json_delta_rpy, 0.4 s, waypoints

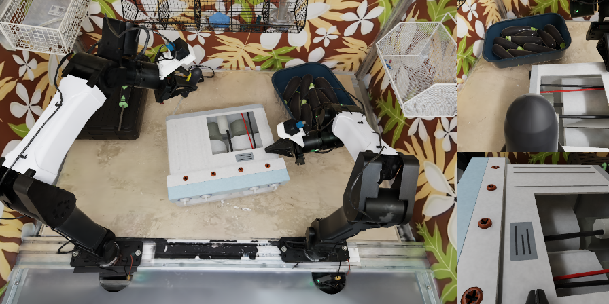R 245 -171 180, -2 93 -37, 100 3 3, 0. L 354 40 337, 26 -82 -51, -96 -22 -14, 27. Camera -113 -36 834, 48 -2 -88, -2 -100 1

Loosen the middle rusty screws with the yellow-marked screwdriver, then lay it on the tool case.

{"right": {"position": {"x": -6.6, "y": -4.3, "z": -17.4}, "rotation": {"roll": -4.0, "pitch": 1.5, "yaw": 1.0}}, "left": {"position": {"x": -102.9, "y": -81.8, "z": 56.7}, "rotation": {"roll": -25.0, "pitch": 0.8, "yaw": -22.0}, "grip": 0.00}}
